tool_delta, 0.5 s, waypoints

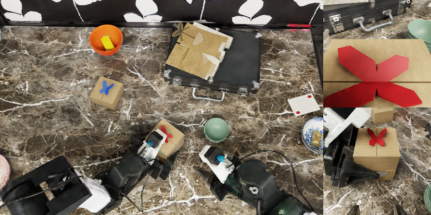R 91 829 202, -68 48 55, 63 1 77, 36. L -12 896 277, 59 38 71, 77 1 -64, 92. Camera 939, -2 92 40, 100 2 0

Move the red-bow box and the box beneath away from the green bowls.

R500500500500500500499 L499499500500502500501
